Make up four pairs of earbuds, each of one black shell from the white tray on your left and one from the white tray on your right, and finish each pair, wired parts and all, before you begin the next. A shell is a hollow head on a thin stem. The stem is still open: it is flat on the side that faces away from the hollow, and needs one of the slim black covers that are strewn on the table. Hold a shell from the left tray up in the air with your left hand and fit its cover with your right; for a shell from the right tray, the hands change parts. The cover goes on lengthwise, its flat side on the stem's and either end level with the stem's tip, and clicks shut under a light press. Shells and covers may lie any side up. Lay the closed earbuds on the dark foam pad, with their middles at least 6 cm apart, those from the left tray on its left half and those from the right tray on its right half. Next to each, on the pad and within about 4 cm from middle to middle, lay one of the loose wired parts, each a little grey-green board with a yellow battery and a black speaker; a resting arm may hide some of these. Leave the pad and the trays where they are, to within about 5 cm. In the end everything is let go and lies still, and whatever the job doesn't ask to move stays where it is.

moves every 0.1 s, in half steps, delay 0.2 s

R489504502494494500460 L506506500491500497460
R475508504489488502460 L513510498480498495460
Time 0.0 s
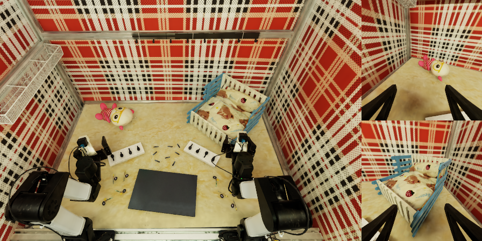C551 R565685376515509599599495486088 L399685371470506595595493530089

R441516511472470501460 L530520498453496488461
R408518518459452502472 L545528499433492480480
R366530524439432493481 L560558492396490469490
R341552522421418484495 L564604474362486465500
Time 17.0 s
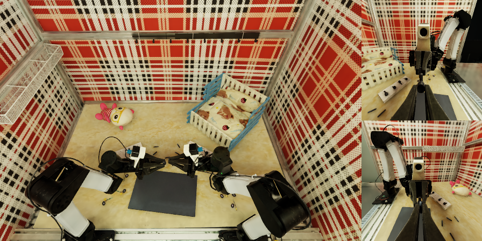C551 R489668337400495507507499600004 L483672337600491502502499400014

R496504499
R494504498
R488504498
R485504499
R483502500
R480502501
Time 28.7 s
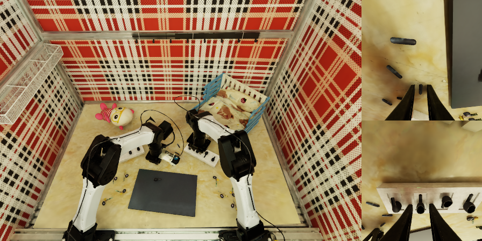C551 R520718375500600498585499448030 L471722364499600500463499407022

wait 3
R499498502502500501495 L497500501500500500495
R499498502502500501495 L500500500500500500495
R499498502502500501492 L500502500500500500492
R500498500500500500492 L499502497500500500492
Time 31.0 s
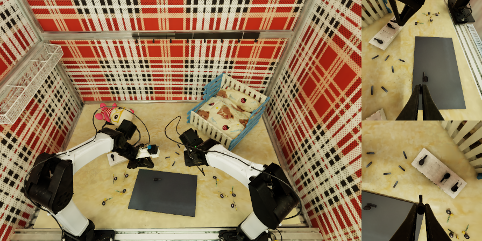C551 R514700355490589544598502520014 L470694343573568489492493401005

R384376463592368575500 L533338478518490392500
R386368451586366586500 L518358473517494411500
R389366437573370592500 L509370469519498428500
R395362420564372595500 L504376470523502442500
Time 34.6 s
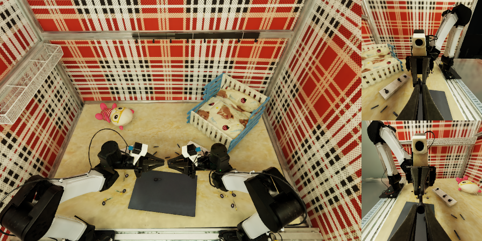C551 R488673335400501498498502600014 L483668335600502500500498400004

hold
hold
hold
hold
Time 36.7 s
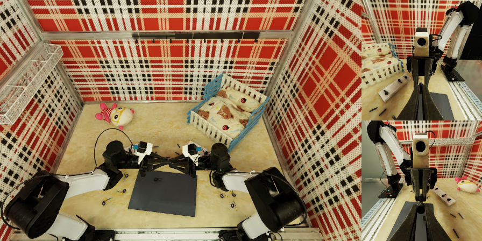C551 R489673336400501499499502600014 L487669337600502502502498400004

L505498493
L502498494500502500518
L500498494500502500518
L496500494500502500511
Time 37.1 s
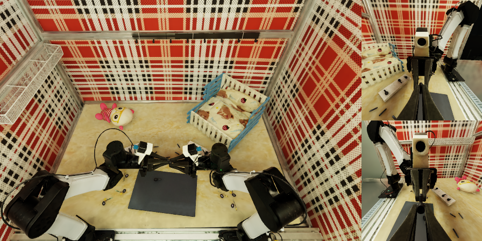C551 R489673336400501499499502600014 L488669337600502502502498400007

L487500502
R506498502 L478500503
R512498502 L470500502
R525498501 L445500499
R537500498 L425502496
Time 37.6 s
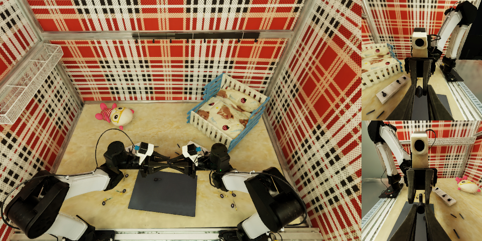C551 R489673336400501499499502600014 L488669336600502501501498400021

R537510498502504484500 L416514487499494515500
R529514496504506470500 L419530477496488528500
R515538493507514439500 L420558469491472556506
R508566503506522413500 L414594467482458579506
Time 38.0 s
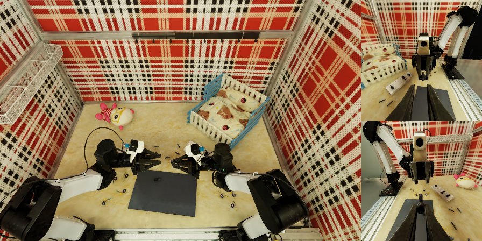C551 R493675336400505501501503600014 L478667338600504506506500400021

R506610502501532377500 L398632472464440606500
R512644496501538349500 L377658471450424627500
R527656495507540333500 L357676461433416640500
R550658503514540324500 L339682451421412644500
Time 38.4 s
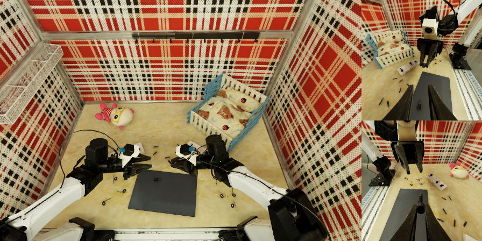C551 R490678337408537511510495599014 L469671336592530524524502403026

R571652515515538340500 L327684449411414636500
R580628520520532356500 L325676450407412624500
R575594521519526394500 L346654449417424600500
R559568519518520426500 L371624452432438578500
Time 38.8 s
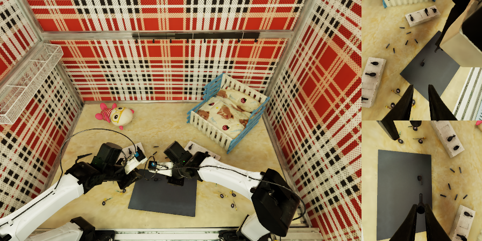C551 R487701335463590522511481598014 L454693332544585528558497419026

R545544516513516458500 L408580461455456548500
R528530516510512478500 L437552473473470528500
R512514515507508492500 L460524481486482514500
R507508511505506498500 L471514481490488509500
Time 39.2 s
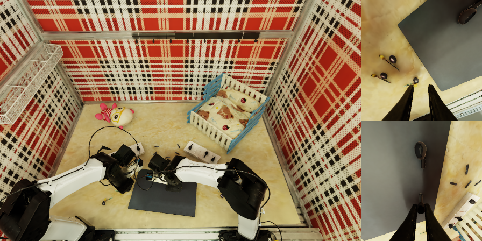C551 R494715336501596529507471596014 L439713327504600503579499439026

R506506506 L473510480491492507500
R507506505 L476510479491492507500
R508506501 L476510479491494507500
R508506501 L476510477489494507500
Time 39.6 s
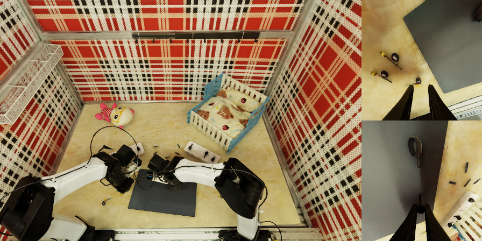C551 R494716337503595531508469595014 L438714328502600503581500442026

R511506500 L476510477489496507500
R511506500 L482508479492496506500
R509506499 L488506485494498504500
R506504500 L494502492
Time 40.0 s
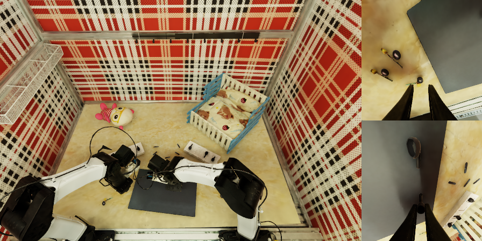C551 R494716337503595531509468594014 L436715327500600501583500444026

R504502499
hold
hold
hold
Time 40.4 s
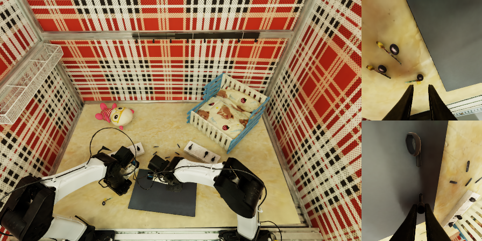C551 R495717337504595531510468594014 L435715325499600499583501444026

R502504501 L501500504501508498500
R502508501 L501500504501514498500
R500510500 L502506507501520498500
R497512501 L504510508501522498500
R497508501 L504522508501518498500
R497506501 L502530505501512498500
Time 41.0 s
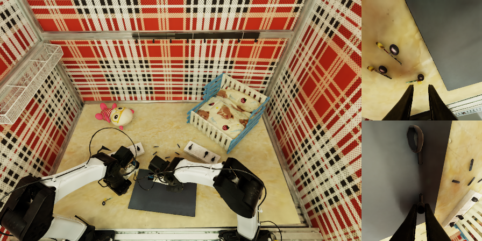C551 R495718337505595531509469595014 L434716325498600499581500441026

R496502501502498501514 L504532506503510499500
R497502501502498501513 L506532508503508497500
R497498503502498501508 L507524511505506498500
R497494503 L507518511505506498500
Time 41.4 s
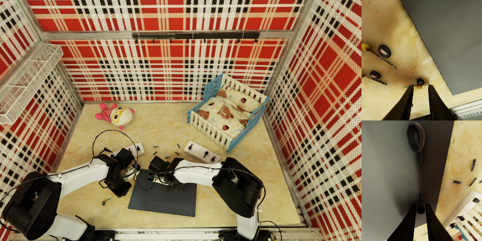C551 R495719337505595531509469595022 L434720325497600496578500438026

R497470503 L507510511505504498500
R497446503 L507510511505504498500
R502428505499500502500 L507510511505504498500
R506412506498502506500 L507510511505504498500
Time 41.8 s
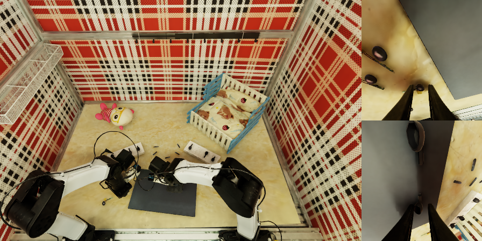C551 R496718337506595531509469595026 L434722325497600496578500438026

R542424509493508508500 L507510511505506498500
R578446509485516507500 L507510511505504498500
R629470508474524508500 L507510511505504498500
R663488501463528508500 L507510511505504498500
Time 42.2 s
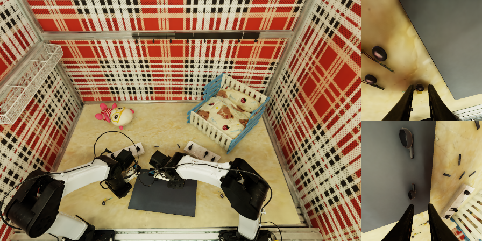C551 R499710339505595530514470594026 L434722325497600496578500438027

R672504496460528511500 L507510511505504498500
R659510495460524516500 L507510511505506498500
R616524491468514518500 L507510511505506498500
R581530489474504518500 L507510511505504498500
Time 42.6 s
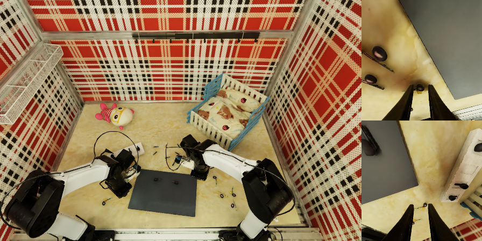C551 R527709343509599514537484592026 L434722325497600496578500438027

R534526487484494515500 L507510511505504498500
R503520492493490514500 L507510511505504498500
R486512497496488511500 L507510511505504498500
R486506497497492509500 L507510511505504498500
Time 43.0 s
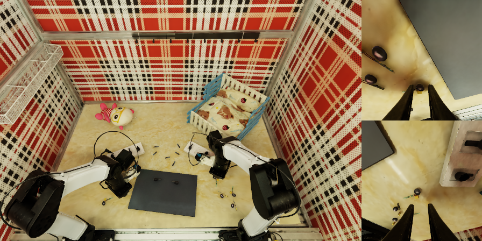C551 R544714343505600501547497588026 L434722325497600496578500438027

R486502497499492508500 L507510511505504498500
R488500498499494508500 L507510511505506498500
R489498496497494508500 L507510511505506498500
R489496496497494508500 L507510511505504498500
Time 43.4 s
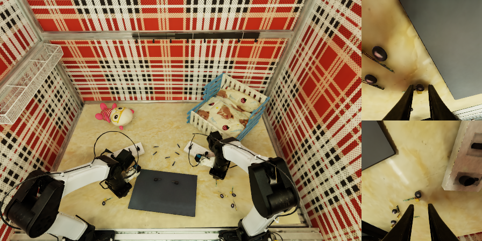C551 R543716343504600500545498589026 L434722325497600496578500438027

R491496497498496506500 L507510511505504498500
R492496497 L507510511505504498500
R496496499 L507510511505506498500
L507510511505504498500
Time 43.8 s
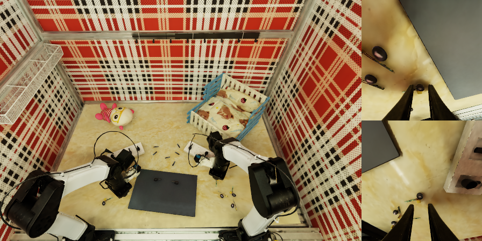C551 R542716342501600500543500590026 L434722325497600496578500438027

L507510511505504498500
L507510511505504498500
L507510511505506498500
R501496503 L507510511505506498500
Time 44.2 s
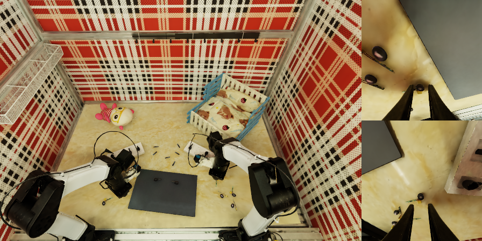C551 R542716342500600499543501590026 L434722325497600496578500438027

R501496504 L507510511505504498500
R501496504 L507510511505504498500
R499496504 L507510511505504498500
R499498504 L507510511505504498500
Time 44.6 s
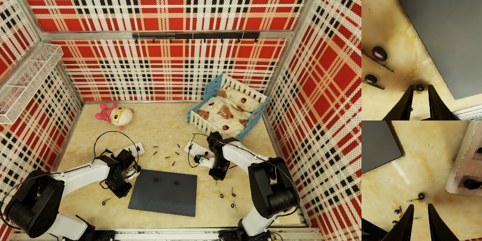C551 R542716342500600499543501590026 L434722325497600496578500438027

L507510511505504498500
L507510511505506498500
L507510511505506498500
L507510511505504498500
R497500501502506501500 L507508511505504498495
R495500502500512500500 L507508511505504498495
R492504504500518500500 L507506509504504495492
R490506505500520500500 L509506510504504495492
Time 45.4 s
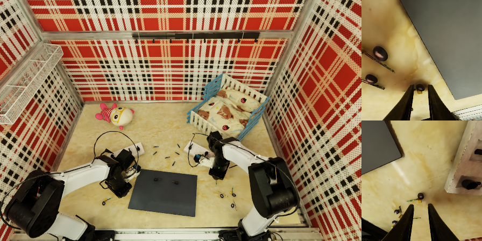C551 R542716342500600499544501590026 L434722325497600497578501438024

R493518502500516500500 L510504508504504495492
R494528500500510500500 L511504506502504494492
R496538501500506500500 L511492506502504494493
R498546495 L509478505501504496495
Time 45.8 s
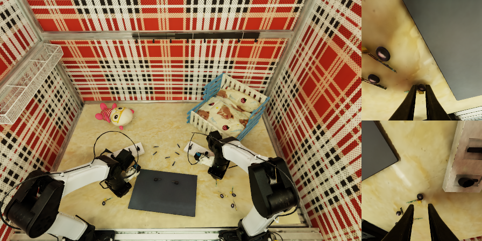C551 R541715343500600500550500586026 L433722325497600498578501437015

R499546491 L511446506503504497495
R499540491 L510412508503504497495
R498530493 L534400512504506495506
R499524491 L550406507501506496500
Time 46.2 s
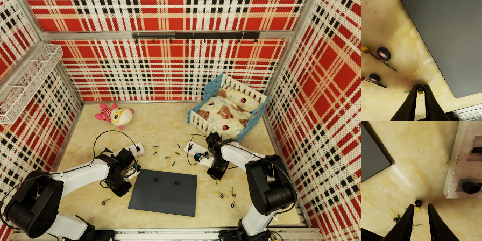C551 R541719344500600501552500586026 L434719326497600498578501437013

R500522489 L592442499496510499500
R500522487 L620470496494510500500
R501520485494500498500 L651500501493510502500
R501520485494500498500 L667510509497506501500
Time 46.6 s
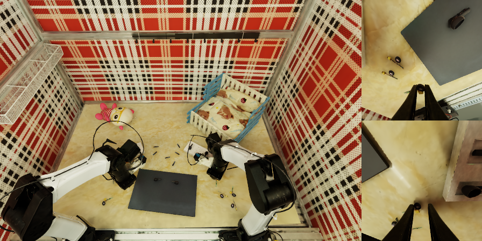C551 R540720344499600502552499585026 L444707329499600501574502432013

R500516487 L650520513501502498500
R500510494 L626528515502500494500
L577526511502496494500
R498504499 L549522511502496494500
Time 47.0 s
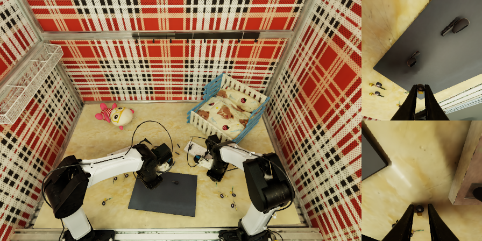C551 R541722343500600500552500585026 L469711330496600499567501426013

R498504499 L531508507502496494500
R498504499 L525500507502498494500
R498504499 L521494506502498494500
R498504499 L520490503502500494500
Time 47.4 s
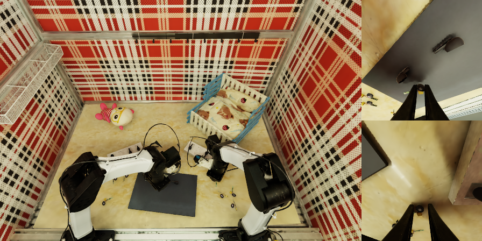C551 R541722343500600500552500585026 L474716330495600498568502427013

L518490502
L518490502
R499504497 L518490502
R498504499 L516492502
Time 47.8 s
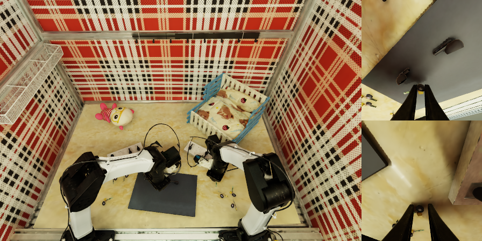C551 R541722343500600500552500585026 L475716331496600498569502427013

R498504499 L509496499
hold
hold
hold
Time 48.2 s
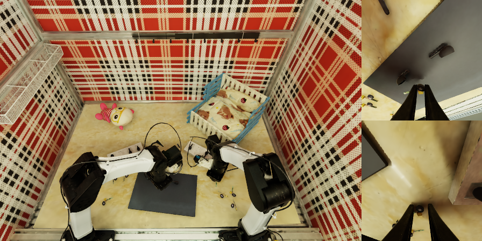C551 R541722343500600500552500585026 L477715331498600500569502427013

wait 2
R498504499500500500495 L500506500
R500504500500500500495 L500510500
R500504500500500500492 L500520500
R500504500500500500492 L500528500
R502504501500500500492 L498530499
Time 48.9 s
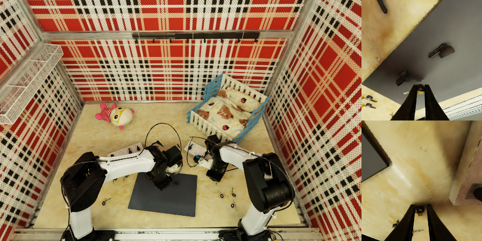C551 R540722343500600500552500585021 L477716331498600499569501427013

R503504499498500499493 L493528495
R503492499498500499494 L491520495
R503478499498500499495 L491514495
R503446499498500499495 L493510495499500502514
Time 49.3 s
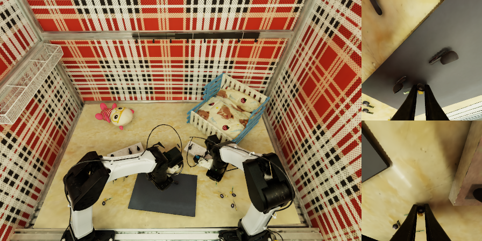C551 R540722343500600500552500585013 L478718332498600500569501427013

R503412499498500499495 L491510495499500502509
R501398504502500501506 L489508494
R501400503 L489504494
R505432493 L491478495
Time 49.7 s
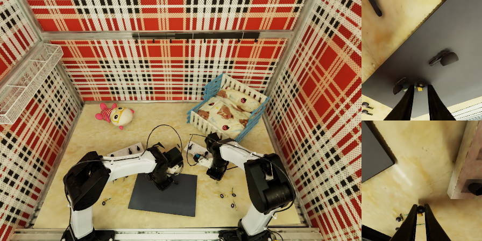C551 R540717343500600498552501585013 L478719332499600500569501427023

R507458487 L494450498
R506472489 L494424506500494500500
R504474495 L492402516501490496500
R502474501 L471412545503468497500
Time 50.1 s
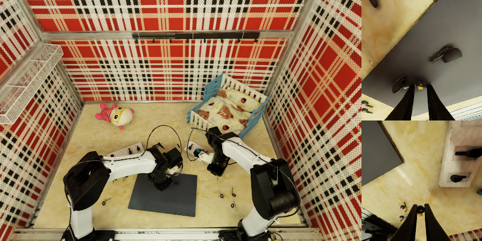C551 R540709343500600498552501585013 L477718331497600499569501427022

R499474504 L448434568503448497500
R480478501506484502500 L413460607500416500508
R462484495504468501500 L393474632500394500508
R423494483502434501500 L389484649500380500505
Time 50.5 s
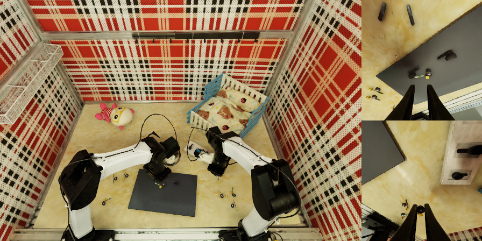C551 R540708342500600498552501585013 L474709339499600499580500440024

R396498476501408498500 L388500653499374502500
R366502471501382498500 L402514633497386503500
R352510468499364497500 L413518613497396501500
R346518466498356495500 L440514574497424501500
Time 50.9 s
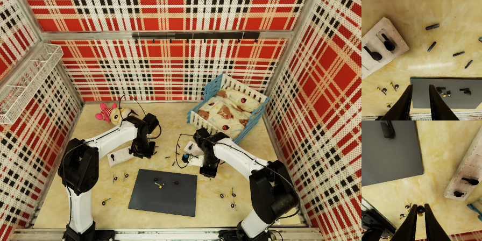C551 R526705339499600501521499598013 L456707364500600500600500497030

R348524467498352495500 L457510548497444501500
R368536470498364495500 L478500520497468501500
R389548473498378495500 L489496507497482501500
R428554481498408493500 L496494501497492501500
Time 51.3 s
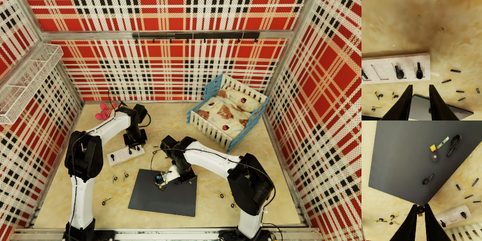C551 R499706334498600501451498587013 L446711377500600500593500536030

R450556491499434496500 L496494501
R475544499501460498500 L496494501
R487534506501476498500 L496496501
R494524506502486501500 L496496501
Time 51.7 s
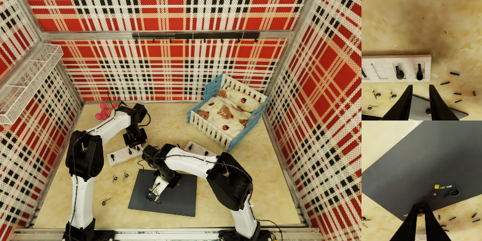C551 R487712330500600499418501558013 L445711378500600499592500540030

R496522505501490498500 L496498501
R499522502499494497500 L496500501
R502520501499494496500 L496500501
R502520501499496496500 L497500501
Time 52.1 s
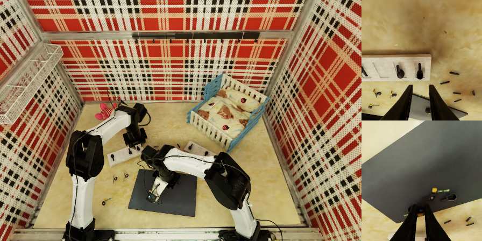C551 R485713331499600500415499553013 L445710377500600499592501540030

R502520501499496496500 L497500503
R502518501 L497500503
R501514498
R501506498
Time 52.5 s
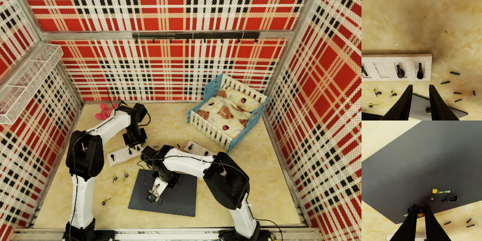C551 R485715331500600500414500552013 L445710377500600498591501540030

hold
R503502497
R503502499
R503502499
R503502499
R503502499
R503502499
hold
R503502499
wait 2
R503506499
R503510499
R500520500
R497526501
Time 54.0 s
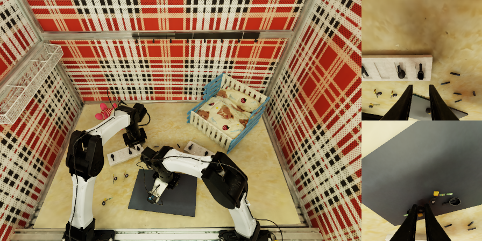C551 R485716331501600500414501551013 L445710378500600498591501541030

R495524502
R494518504
R492506506
R494500504
